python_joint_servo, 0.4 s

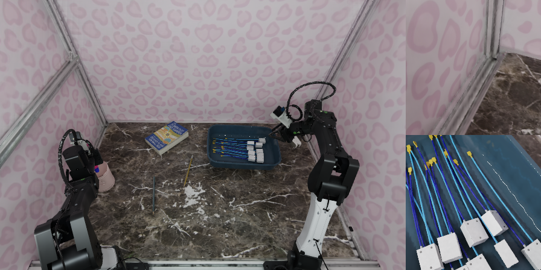R joints -14 124 119 -63 -42 -59, 509 -306 185, 41 61 -68, 82 -57 -2, 33. L joints 23 77 42 17 0 1, 398 475 204, 87 37 -32, 39 -92 0, 19. Camera -133 39 890, 66 -3 -75, -2 -100 3
right.servo_j([-0.243, 2.165, 2.081, -1.107, -0.741, -1.037])
right.gripper.move(0.033)
left.servo_j([0.402, 1.350, 0.740, 0.299, 0.002, 0.013])
left.gripper.move(0.019)

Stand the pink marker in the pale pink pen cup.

right.gripper.move(0.032)
left.servo_j([0.404, 1.460, 0.539, 0.593, 0.007, 0.009])
left.gripper.move(0.007)
